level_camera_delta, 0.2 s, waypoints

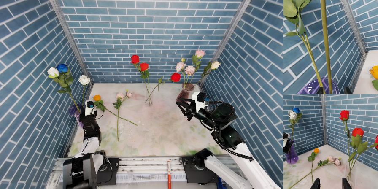R 206 478 362, -75 0 66, 66 0 75, 28. L -374 644 439, -57 -5 82, 73 43 53, 26. Camera 876, 1 76 65, 100 -1 0

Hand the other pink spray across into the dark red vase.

R500500500500500500499 L500500500500500500501
